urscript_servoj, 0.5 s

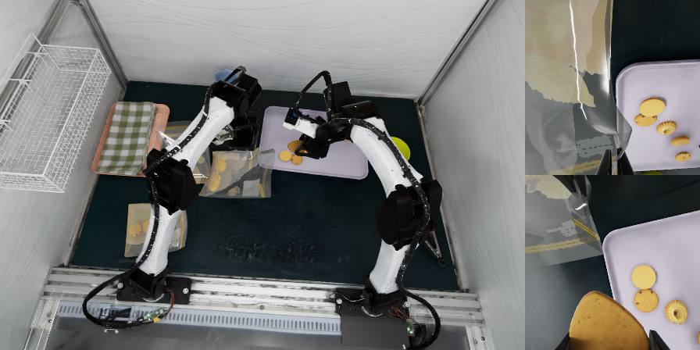R joints 19 111 103 -61 -26 -49, 395 -86 183, 16 53 -83, 96 -29 0, 47. L joints -27 132 132 -82 14 -110, 404 59 141, 1 -27 -96, 99 -12 4, 4. Camera -117 14 961, 47 1 -88, 6 -100 2
servoj([0.3362, 1.9361, 1.8063, -1.0733, -0.4609, -0.8532]) # right
rq_move(127) # right
servoj([-0.4787, 2.3024, 2.3001, -1.4389, 0.2392, -1.9240]) # left
rq_move(245) # left

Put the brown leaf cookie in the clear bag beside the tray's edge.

servoj([0.4893, 1.8329, 1.7597, -1.1819, -0.5153, -0.8844]) # right
rq_move(135) # right
rq_move(255) # left
